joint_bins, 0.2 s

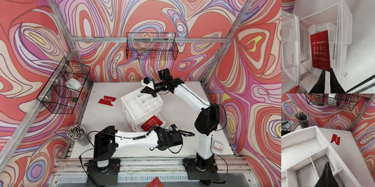R joints 29 116 111 -39 -49 -45, 391 58 269, 5 89 -44, 99 1 13, 0. L joints -81 102 81 -60 -38 -18, 162 -30 136, 61 0 -79, -68 -52 -52, 9. Camera -123 75 879, 63 -1 -77, -1 -100 0

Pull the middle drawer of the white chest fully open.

128 128 128 128 128 128 0 134 125 130 126 125 139 25
